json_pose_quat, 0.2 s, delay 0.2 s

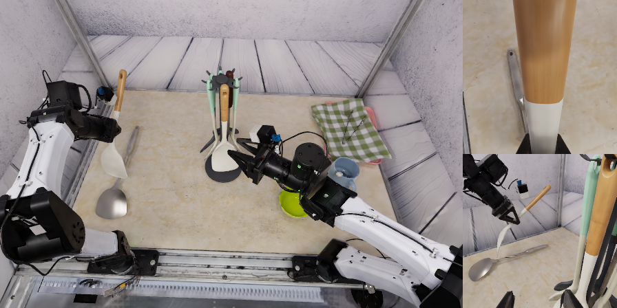R 223 -22 309, 51 86 -4, 86 -51 -1, 35. L 347 357 210, 58 -15 -80, -24 -97 1, 14. Camera -142 -11 825, 56 1 -83, 3 -100 2
{"right": {"position": [0.223, -0.022, 0.309], "rotation": [0.345, -0.630, -0.354, -0.599], "gripper": 0.035}, "left": {"position": [0.347, 0.357, 0.210], "rotation": [0.044, 0.941, -0.113, 0.316], "gripper": 0.014}}

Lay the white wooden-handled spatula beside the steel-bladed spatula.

{"right": {"position": [0.253, -0.017, 0.293], "rotation": [0.189, -0.694, -0.188, -0.668], "gripper": 0.036}, "left": {"position": [0.403, 0.457, 0.122], "rotation": [-0.005, 1.000, -0.007, 0.012], "gripper": 0.000}}
